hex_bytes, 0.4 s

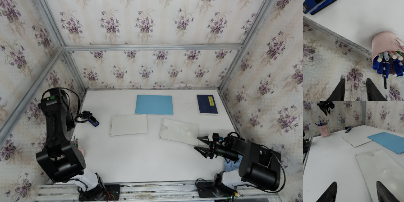R 273 770 347, -90 14 41, 42 9 90, 60. L -432 679 392, -30 95 8, 46 22 -86, 30. Camera 882, 1 76 65, 100 -2 0

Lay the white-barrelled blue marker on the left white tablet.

80080080080080080054B73585D8756E47EB7DFAD1
